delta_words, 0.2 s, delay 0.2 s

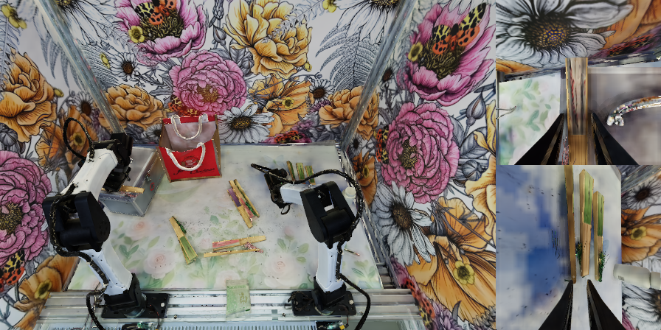R 213 837 541, 56 68 47, 77 -64 1, 19. L -511 702 494, -54 84 6, 14 2 99, 38. Camera 878, 0 76 65, 100 0 0

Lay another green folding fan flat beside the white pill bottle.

R left 2 down 6 away 2 cw 1 open 17 L up 25 away 1 tipaway 0 close 1
